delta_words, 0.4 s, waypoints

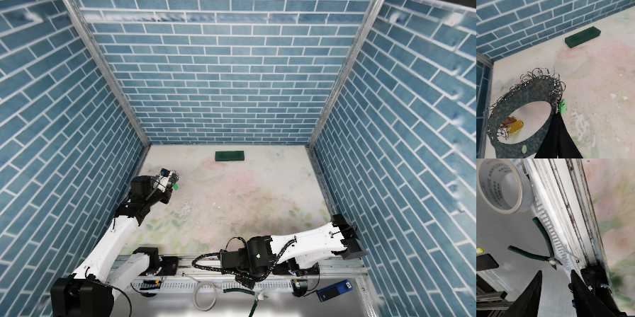R 36 766 84, -10 99 -13, 40 16 90, 41. L -317 719 431, 19 60 77, 93 14 -34, 1. Camera 894, 1 76 65, 100 -1 0

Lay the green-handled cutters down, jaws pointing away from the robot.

R right 12 down 12 near 17 tipnear 2 ccw 7 tipright 6 open 1 L left 21 down 7 away 10 ccw 6 tipleft 2 close 1
